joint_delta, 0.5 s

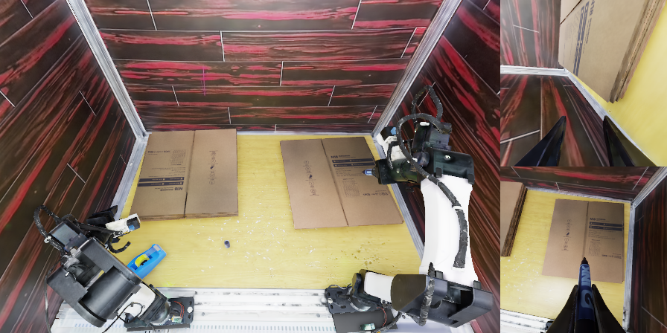R joints -20 71 86 -72 -14 -21, 282 -357 296, 57 5 -82, 9 -100 0, 18. L joints 52 81 30 6 48 113, 290 473 103, 88 -8 -47, -48 -17 -86, 51. Camera -120 35 874, 61 -3 -79, -6 -100 -1

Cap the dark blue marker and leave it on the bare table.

R500500500500500500482 L369282493263330367507
